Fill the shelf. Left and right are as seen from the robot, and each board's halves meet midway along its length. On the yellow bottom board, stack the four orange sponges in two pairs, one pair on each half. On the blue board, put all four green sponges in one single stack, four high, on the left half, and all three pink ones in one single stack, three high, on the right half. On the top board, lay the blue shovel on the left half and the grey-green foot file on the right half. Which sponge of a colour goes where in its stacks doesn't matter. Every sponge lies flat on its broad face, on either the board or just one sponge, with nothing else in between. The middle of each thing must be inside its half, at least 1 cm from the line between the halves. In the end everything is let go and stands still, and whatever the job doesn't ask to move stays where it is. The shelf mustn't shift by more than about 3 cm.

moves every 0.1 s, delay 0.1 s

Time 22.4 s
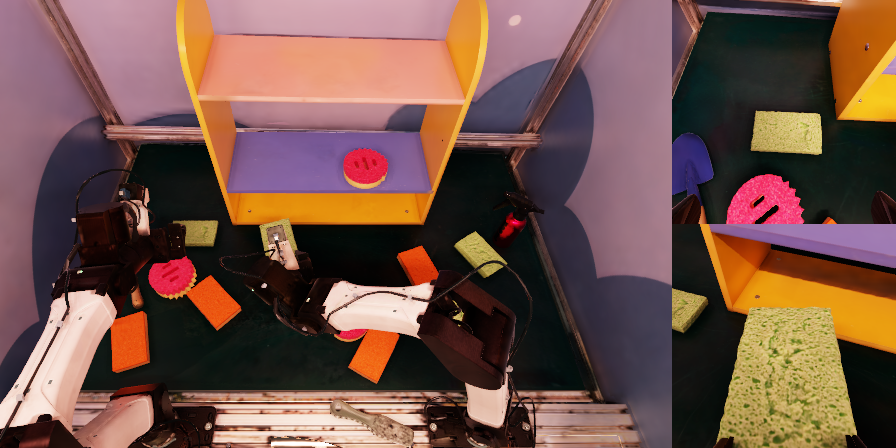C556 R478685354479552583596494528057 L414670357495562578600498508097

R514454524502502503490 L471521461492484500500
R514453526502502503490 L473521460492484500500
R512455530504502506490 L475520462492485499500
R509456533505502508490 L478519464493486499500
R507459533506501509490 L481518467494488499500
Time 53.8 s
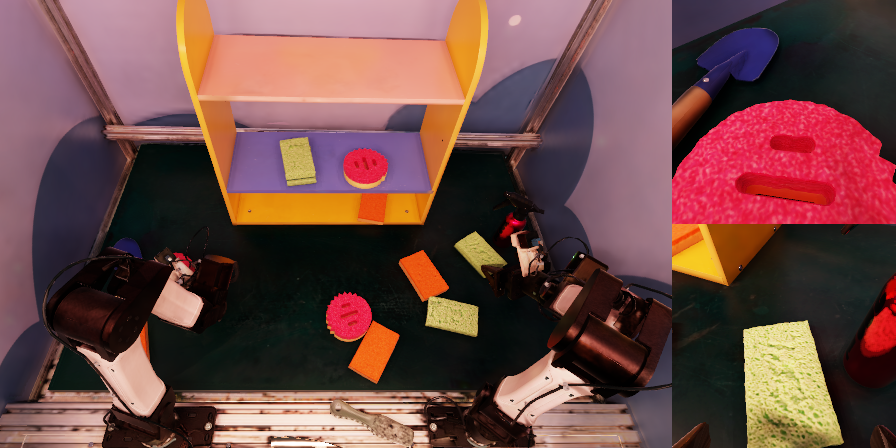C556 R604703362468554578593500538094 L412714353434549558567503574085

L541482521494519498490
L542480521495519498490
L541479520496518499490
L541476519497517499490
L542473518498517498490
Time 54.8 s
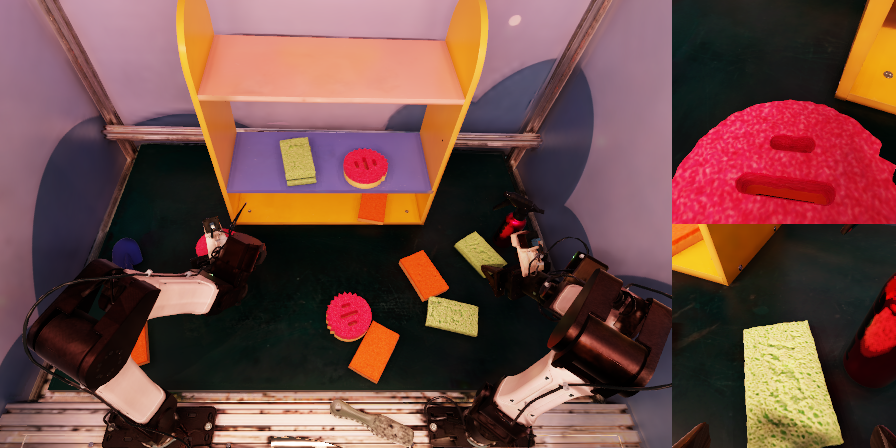C556 R604703362468554578593500538094 L439704365465558573592506539085

L534469511503512497490
L540464509503515497490
L548460507502519498490
L561451505503524498490
L567444504504526497490
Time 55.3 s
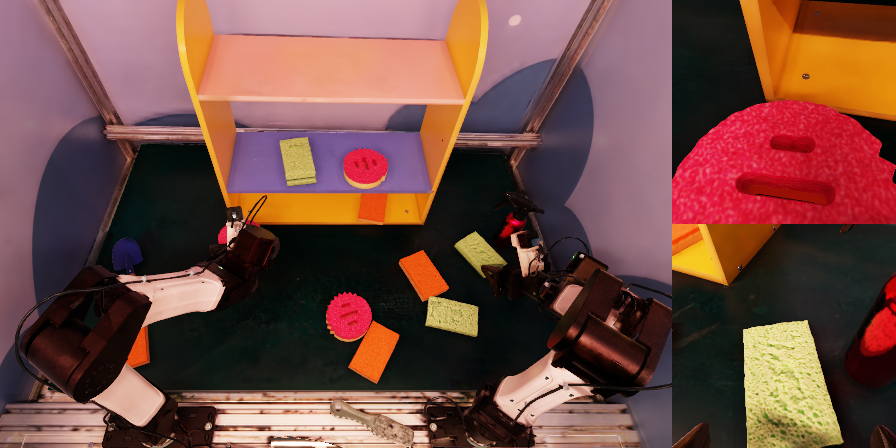C556 R604703362468554578593500538094 L454697368482559579598505519085

L564444499504527497490
L562445496504527498490
L561445494504527498490
L563443493505527497490
L561441494506525497490
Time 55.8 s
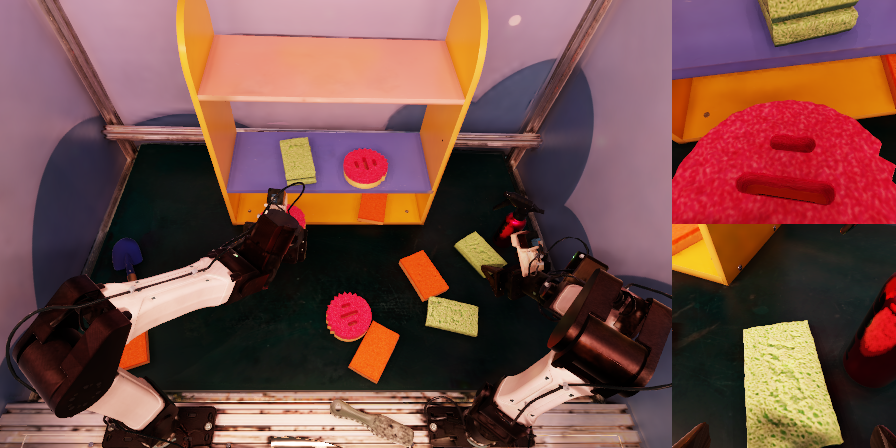C556 R604703362468554578593500538094 L479681368511557581599502485085

L558442495507523496490
L553447501508520495490
L550454507508517495490
L540469512506512497490
L531476513505509497490
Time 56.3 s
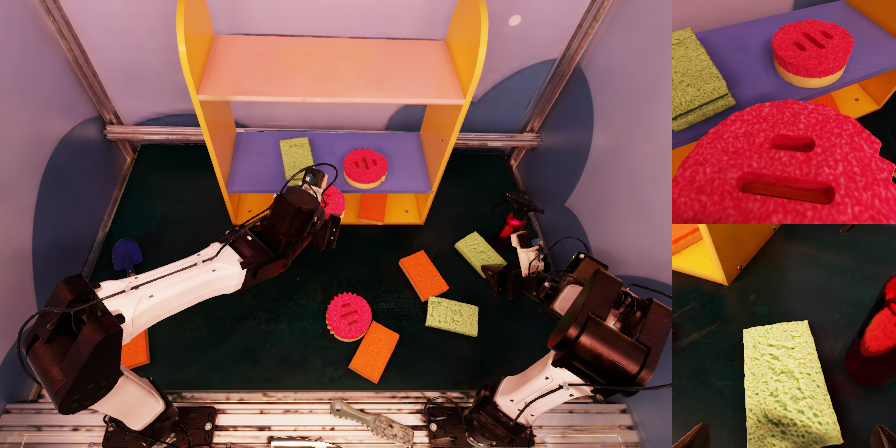C556 R604703362468554578593500538094 L499665369534551579592501460085

L523479512505506496490
L519477511505504496490
L516475510506503495490
L513475511506502495490
L510478510505501495490
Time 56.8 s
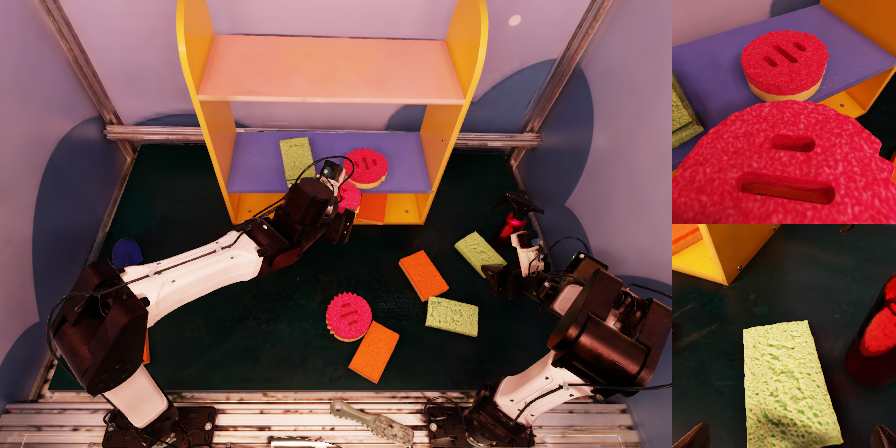C556 R604703362468554578593500538094 L506665373539551577589502454085

L510479511505500495490
L509480512505499495490
L508479513505499495490
L506477511505499495490
L505475509505499495490
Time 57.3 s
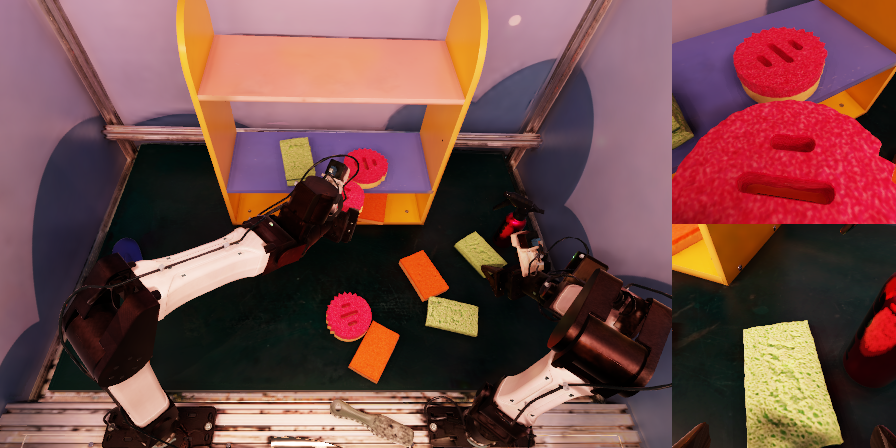C556 R604703362468554578593500538094 L508667375538552576589502454085

L505475507505499494490
L505475506505499495490
L504477505505499495490
L504477505505499495490
L504480505504499495490
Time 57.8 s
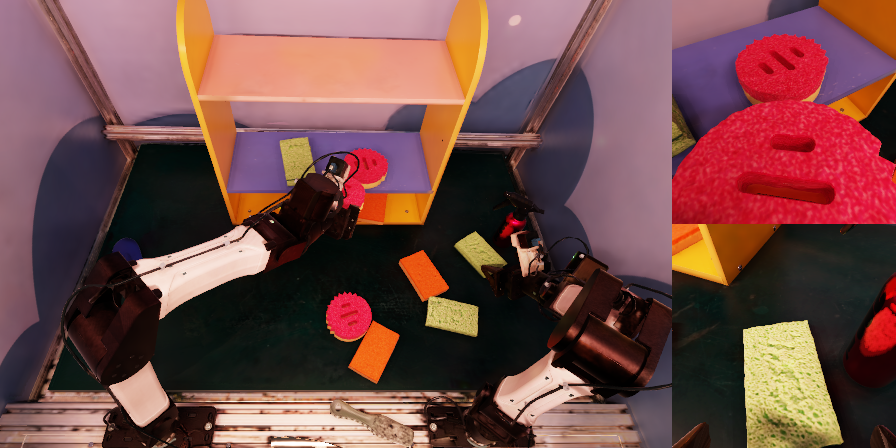C556 R604703362468554578593500538094 L508665376539551577589502454085

L503484504504499496490
L501489502503499497490
L500494501
L499496500
L499497500
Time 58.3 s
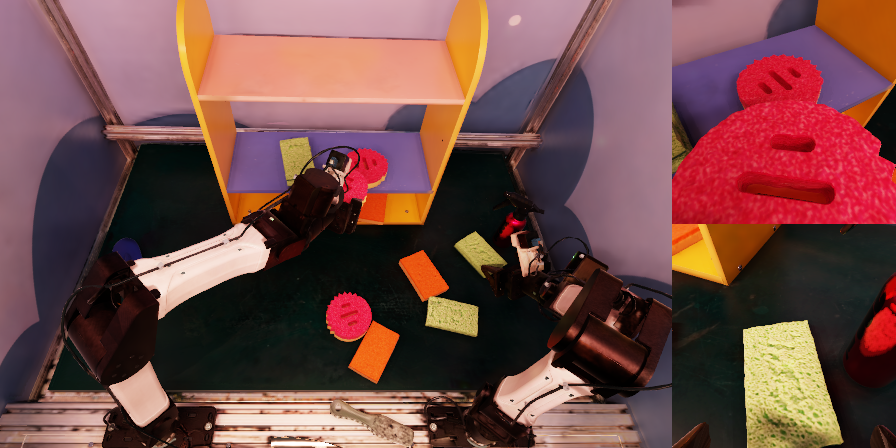C556 R604703362468554578593500538094 L509662377540547578589501454085

L499498500
L499498499
L499498499
hold
hold
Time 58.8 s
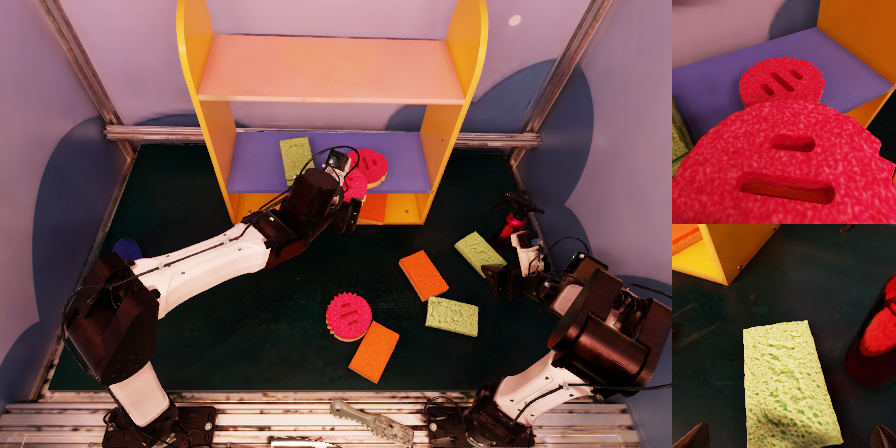C556 R604703362468554578593500538094 L509661377540547579589501455085

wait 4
L503499504
L506500509
L511501518500501500490
L516506525
L517517531497501502490
L518525531496502504490
L518526530496503504490
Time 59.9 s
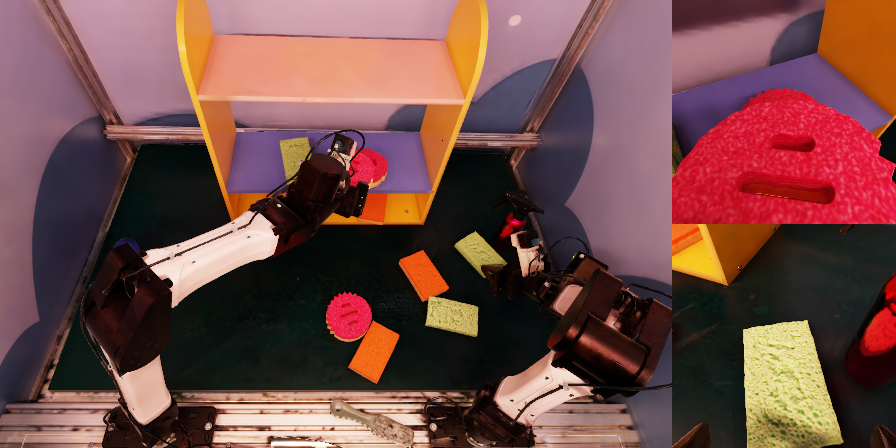C556 R604703362468554578593500538094 L513657385540542581590499456085

L517525528496503504490
L515526527496503504490
L515528526496503505490
R501500505503500500500 L514531525495503506490
R502500510505500499500 L513532523494503507490
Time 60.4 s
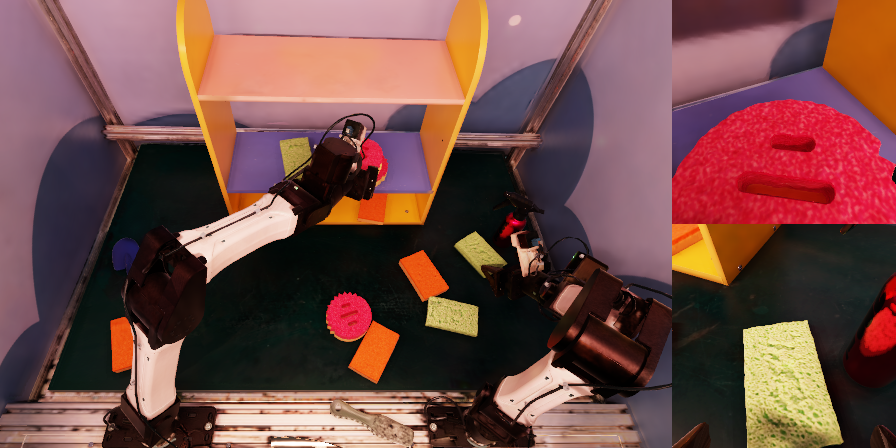C556 R604703362468554578593500538094 L518658397540541582590498457085

R503501514508500499500 L512530522495504506490
R502504516509500500500 L512528521496504505490
R497511515508499502500 L511527518497503504490
R493514515507498503500 L511528515498503504490
R491518511505497504500 L508531509497503505490
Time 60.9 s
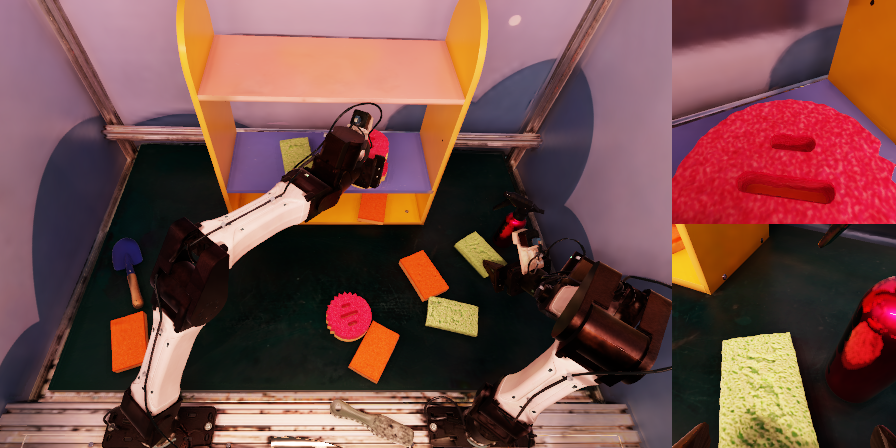C556 R606704366471548583593495536094 L522660406540541582590498457085

R489520508503497504500 L506533506496503505490
R489519504501497504500 L505529504496503505490
R489517502500497504500 L504525504497503504490
R491514501500498504500 L504522503497503504490
R491513499499498504500 L504521503497503504490
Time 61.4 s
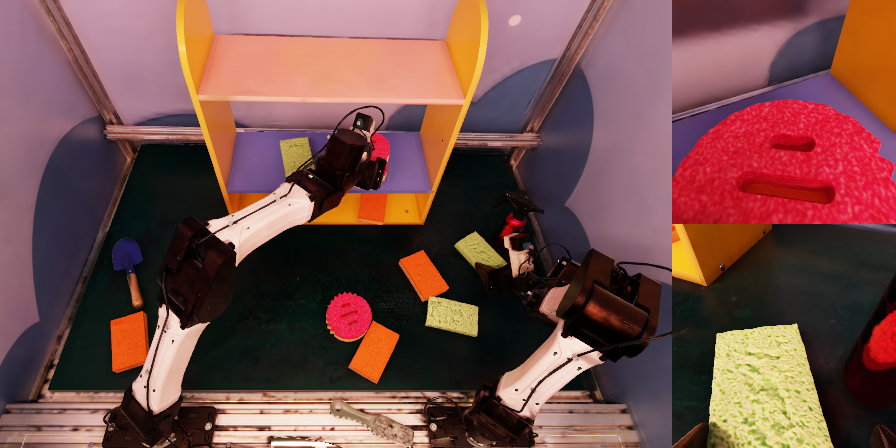C556 R604711368469546583593497536094 L523663407540542582590498457085

R491511499499498504500 L504521503497503504514
R492508500499497503500 L504521503497503504514
R493506500500497503483 L502521502497503504511
R493506499500497503483 L501516500497502503500
R493505499500497503460 L498506494499501501500
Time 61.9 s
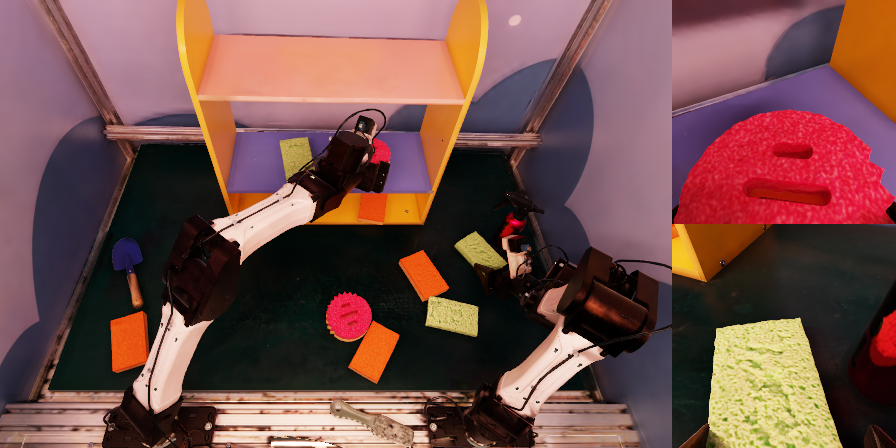C556 R604713368469546583593498536082 L524667408540544580589499455097

R493505499499498503466 L495497489
R493503498498498503481 L491493482501500499500
R492500497496499504482 L489484477502499498500
R490499495492500506482 L491474468502497496500
R487497494488501507490 L495468463503495494500
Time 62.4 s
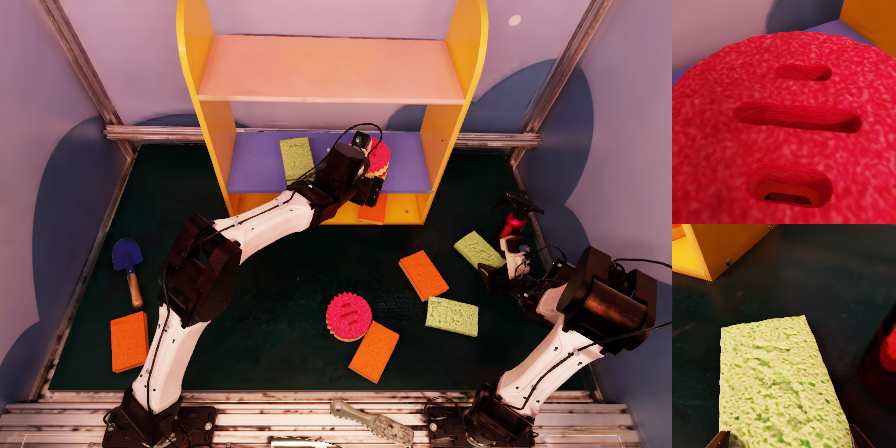C556 R602714368467546582593500538063 L520676403538551577589502455097

R484493495487501506490 L504473457502495494500
R484492497486502505490 L511483455500495494500
R486492498486503504490 L513493456498495495500
R494493499489504502490 L506494470499494495500
R493491500489504500490 L502495470499494496500
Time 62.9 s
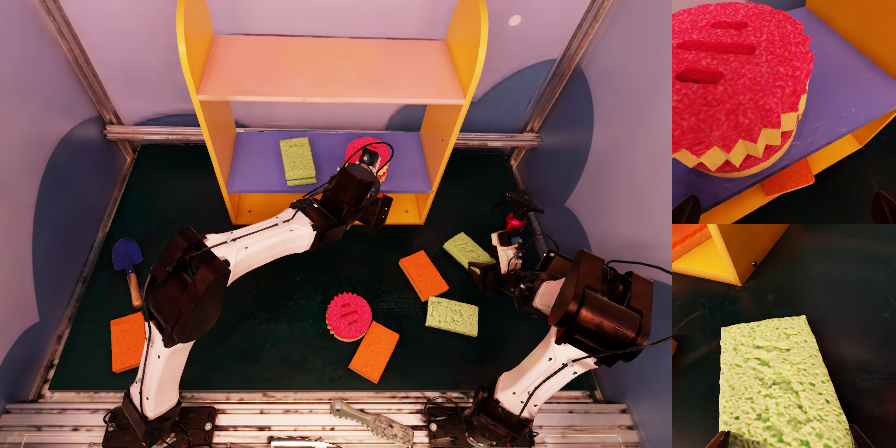C556 R594711367461553575591511539063 L525675387539553575589499454097

R491489501489504499490 L501494467499493496500
R487485503488503499490 L503494460499494496500
R492488502491503498490 L502490468500494496500
R493489501491504498490 L502491466499495496500
R492490500490505497490 L499494466499494497500
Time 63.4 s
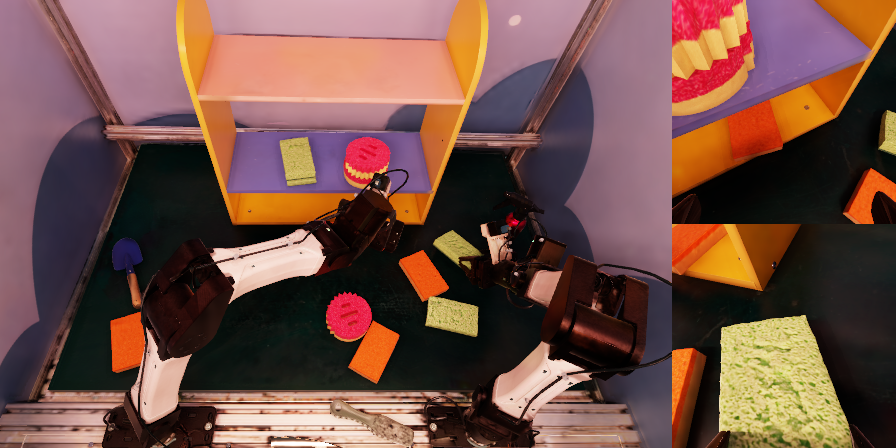C556 R588708367460561569591517538063 L530679375539556573589498455097

R487487502489505497490 L498499459498494498500
R494486504493504496490 L495497468499494498500
R495488502492505496490 L496498465499495498500
R494490499491506496490 L493499464499494499500
R488487499490505495490 L493501459499494499500
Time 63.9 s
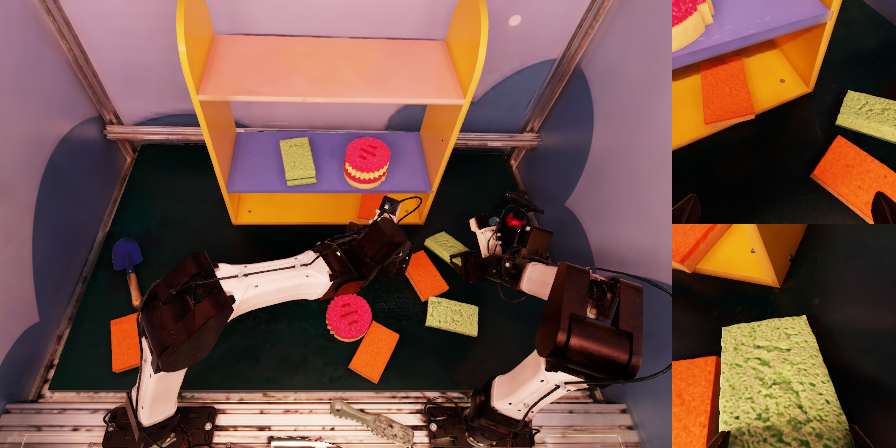C556 R582706367461569561592520535063 L534682362538558572589496455097

R494486501494505495490 L493497469500494499500
R495487500494505495490 L492498467500494499500
R495488498492506494490 L488499467500494499500
R490486498492505494490 L486502462500494500500
R488482498493505493490 L486502457501494500500
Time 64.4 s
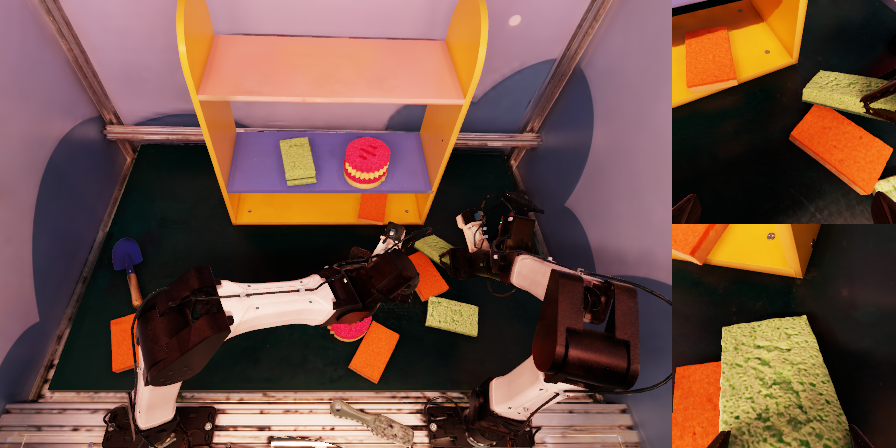C556 R575705366464576554592521532063 L535686348537560570590496456097

R489482497493506493490 L487502455501494500500
R490483496493506493490 L484502459502494500500
R489481497494505493490 L481502462502494499500
R488480497495505492490 L478502463503493499500
R489479498497505493490 L479500467503493499500
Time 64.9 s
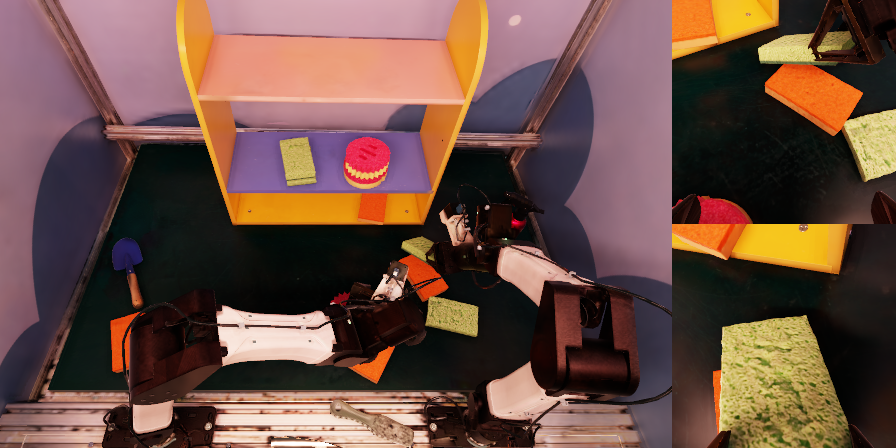C556 R566701364468583546594520529063 L535691330537562569589497454097

R488477499498505493490 L479500466504494498500
R487475499499504493490 L476501465505494498500
R488476500500504493490 L475500471505494498500
R485474500501503494490 L476500470505495496500
R483472500501503494490 L476499470506495495500
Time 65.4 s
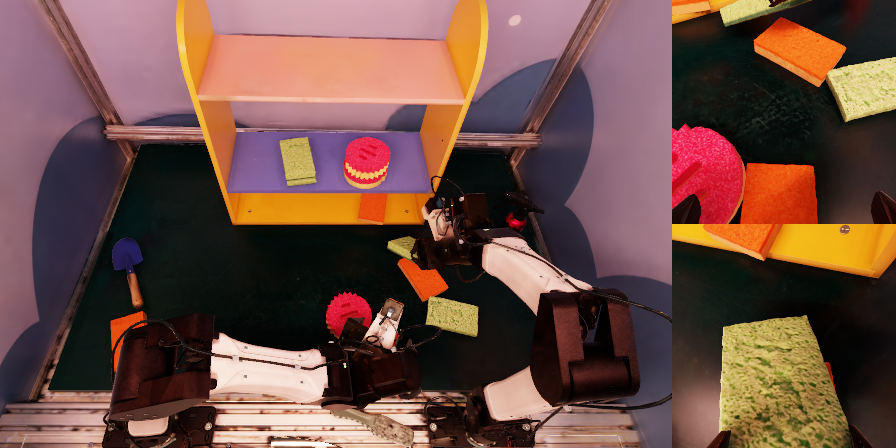C556 R556697363472586542594516529063 L532695314538561570588499453097

R487474501502503495490 L477498476506495495500
R483470502504503496490 L479501474506496494500
R480469501504503496490 L478503475505497494500
R484472502504503497490 L479501483505496495500
R482468505506503497490 L480505487504497498500
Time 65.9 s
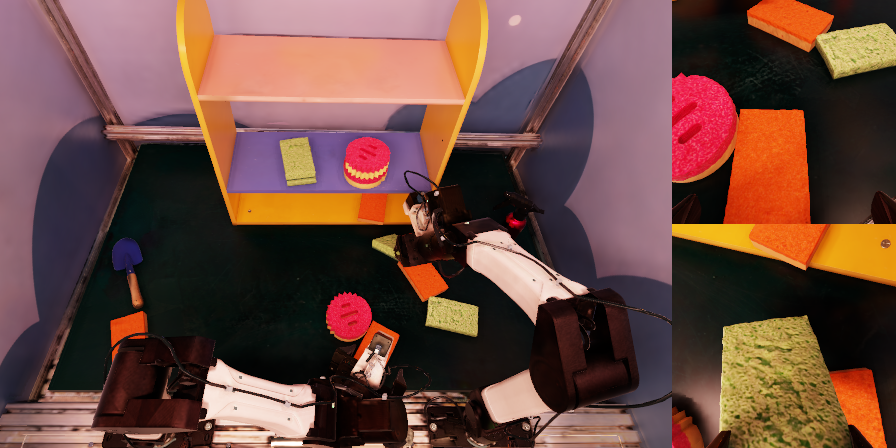C556 R545691361473587540594514532062 L527700301541558570587499451097

R481467506507504496490 L480508493504497500500
R485470506507504496490 L480508497504497501500
R482466509509505497490 L482505500504497501500
R484466512510507496490 L486501502504497500500
R486468513510507496490 L487499504504496500500
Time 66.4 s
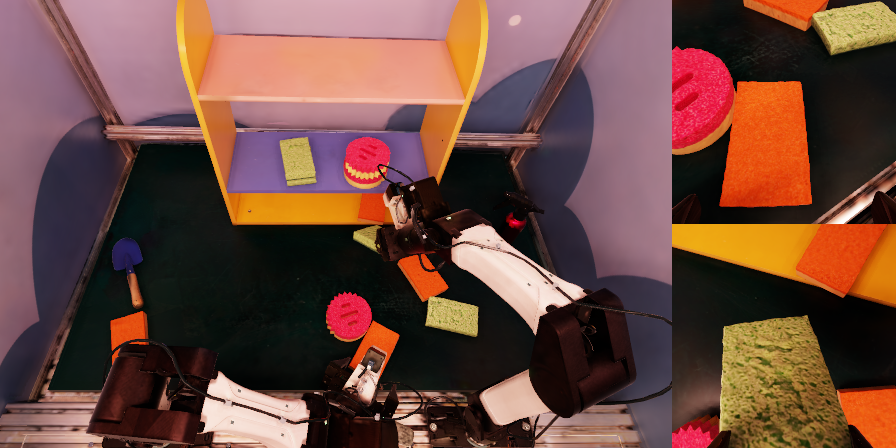C556 R535683362473586544593512534062 L525703297542558570586499449097

R482465517512507497490 L486500504504496500500
R484467520513509497490 L486499504504496501500
R483467521513509498490 L486500504504496501500
R481463523515510499490 L488499503504497501500
R481458526517512500490 L492498503503498501500
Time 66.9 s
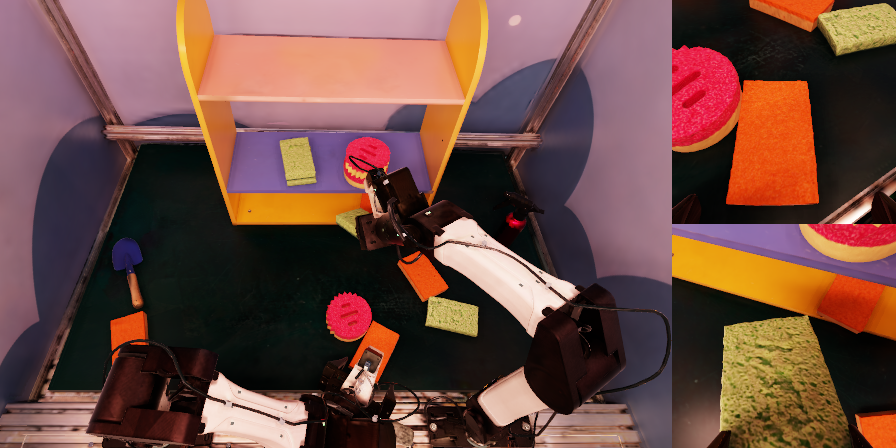C556 R523674365475581554594508533062 L523704297541557571587499451097

R482458526518512500490 L495497502
R481456527519513502490 L498496501
R482454528520515503490 L499497500
R486458527518514503490
R483458526519516503490
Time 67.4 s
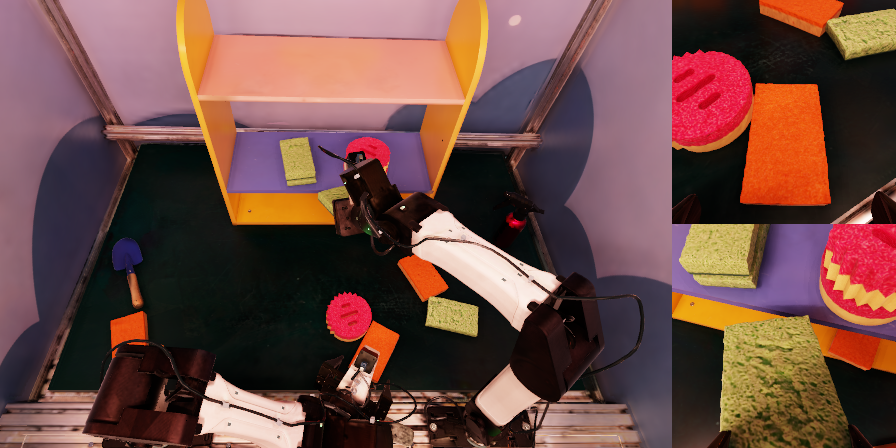C556 R512664370478572566596505526062 L521703298539555573588501452097

R480458525520518503490
R474461523521519503490
R472465521521520503490
R475473518519520503490
R478479516518520502490
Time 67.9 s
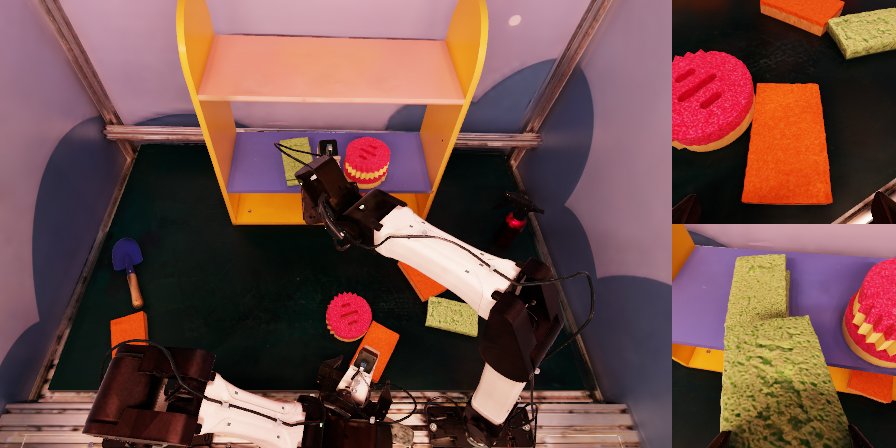C556 R498658375486560579599503516062 L521703298539555573588501452097

R490480513515517502490
R494482511513515501490
R496483509512514501490
R493483508512513501490
R495487505510511501490
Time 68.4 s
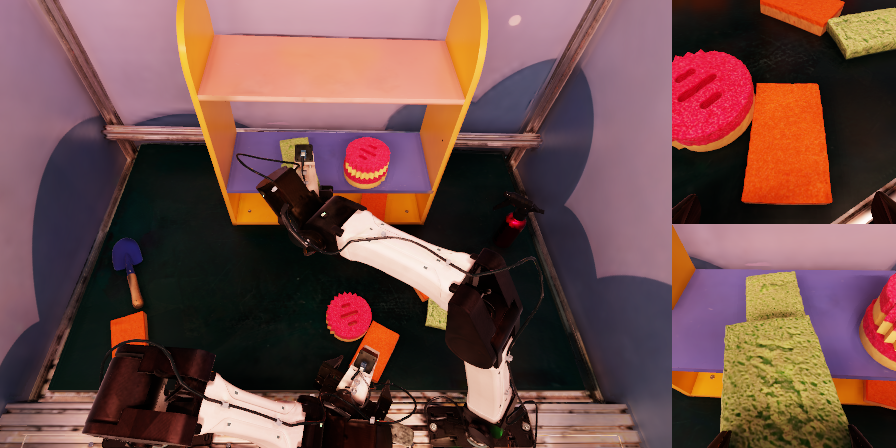C556 R489660377495553585600501505062 L521703298539555573588501452097

R498488505509509500490
R501486506508508500490
R501484507508507501490
R500484506507506501490
R499485505507505501490
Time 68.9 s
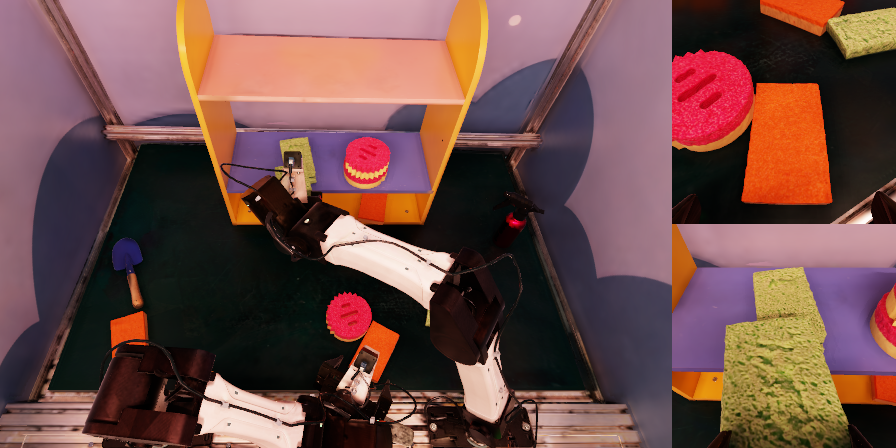C556 R485663377498551586600500502062 L521703298539555573588501452097

R498486504507505501490
R499486504507505501490
R501484505507506501490
R504482507507506501490
R505480507507506501490
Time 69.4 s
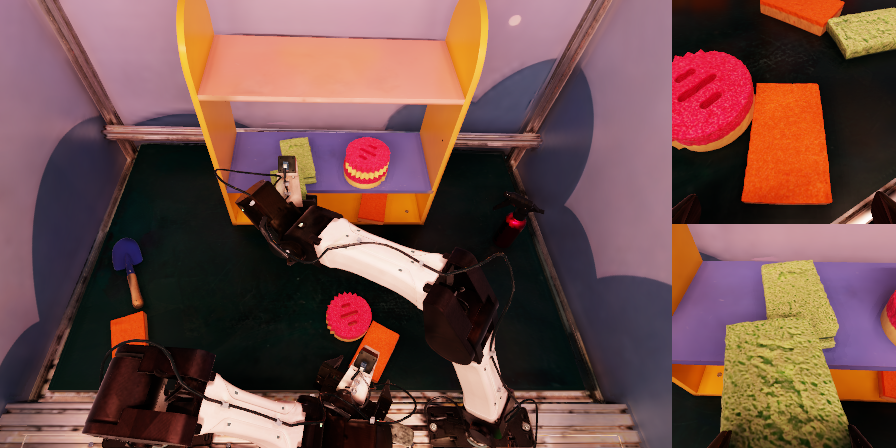C556 R482664376497551586600499504062 L521703298539555573588501452097

R506481507507506501490
R506481507507506501490
R506484506506505501490
R505489504504504500490
R504494502503503500490
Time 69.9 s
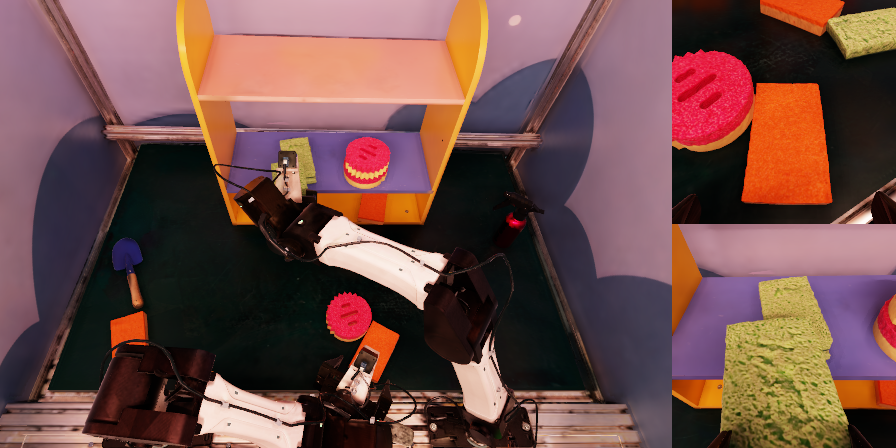C556 R483661377500548588600500500062 L521703298539555573588501452097

R503496501
hold
hold
hold
hold
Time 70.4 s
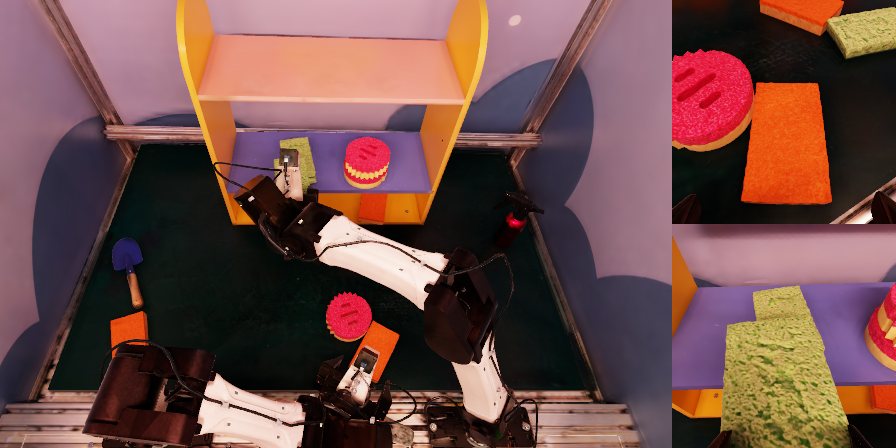C556 R484659378502545589600500498061 L521703298539556573588501452097

R499502506
R497503512499499500490
R496504523
R495506531498497499490
R498508537497497499490
R500510538497497498490
R499510535497497498490 L505504503500501498500
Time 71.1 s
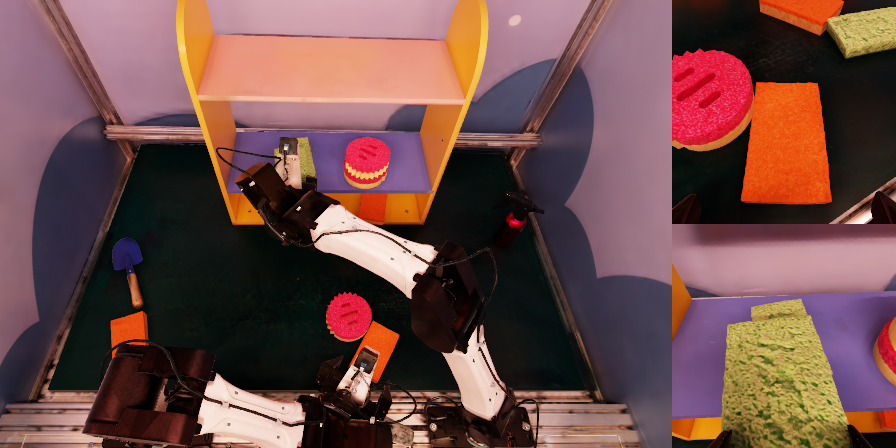C556 R483660387503545589600501496061 L521703298539556573588501452097

R499511533497496498490 L511508505499501497500
R500511530496496498490 L514515509499502496500
R501511528496496498490 L514523512
R500508526497496499490 L508527514
R498508524498496500490 L502528513501500502500
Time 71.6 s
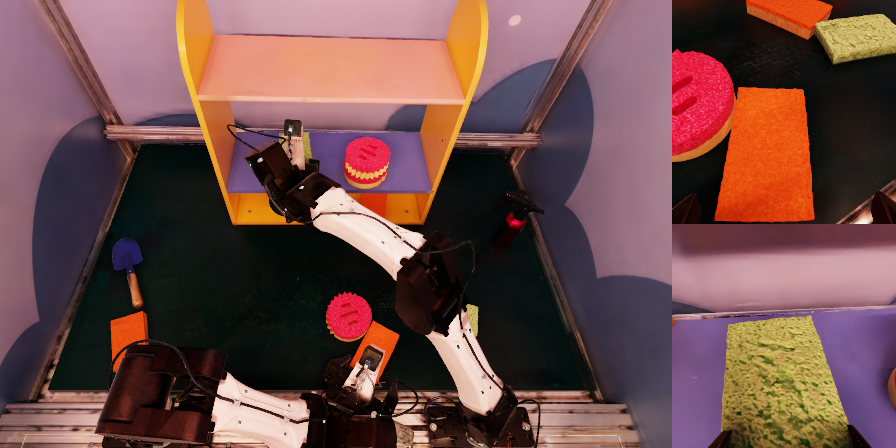C556 R484661400504544590600502495061 L526705299543555572587496451097

R497510518499496500490 L498524509501500503500
R498512514498497499490 L495523508501500504500
R498514510498497499490 L493521507501500505500
R498514508497497499490 L492520507501500505500
R499511506497497499490 L492518506501500505500
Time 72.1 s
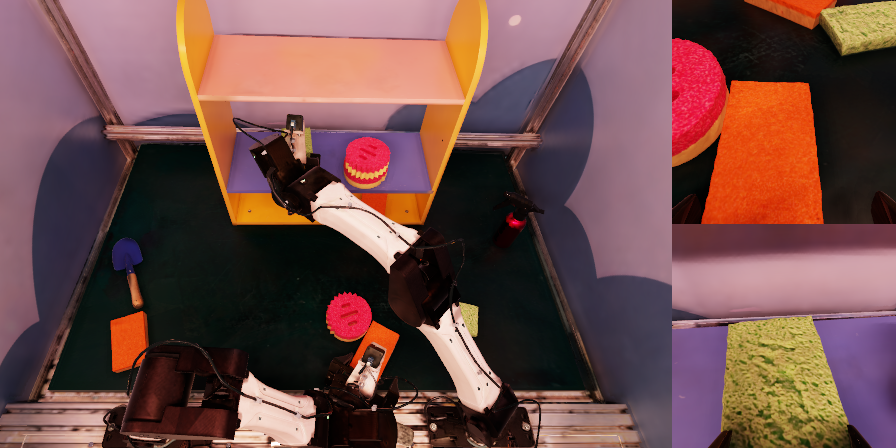C556 R484664406504544590600502495061 L527711301543555572587496451097

R499508505498497499490 L492516505501500504500
R499505504498497499490 L493513504501500504479
R498504504498497500490 L493513504501500504479
R499504504498497500536 L493512504501500504460
R499504504498497500536 L493512504501500504466
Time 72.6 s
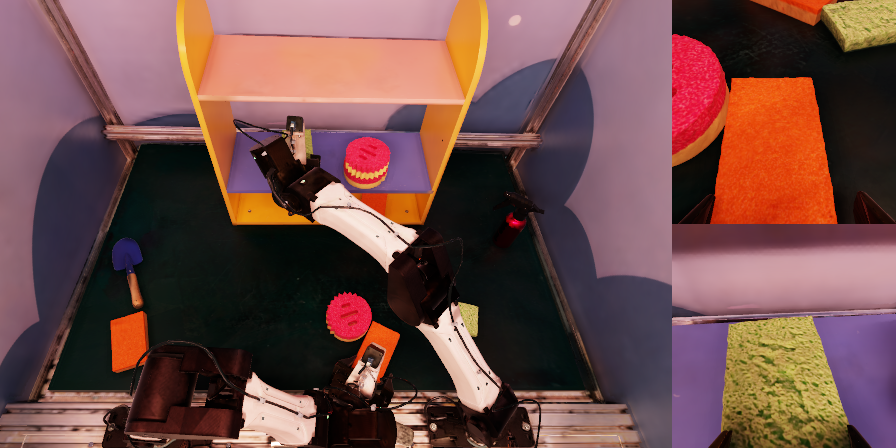C556 R484665406504545589600501495066 L526712302543555572587497451070

R499503496499498500524 L492508504501500504481
R499501488 L492503503501500505488
R499499477 L497493502501501502488
R503491469500501500500 L501485502502502500488
R500472459502501502500 L506472505503503495490
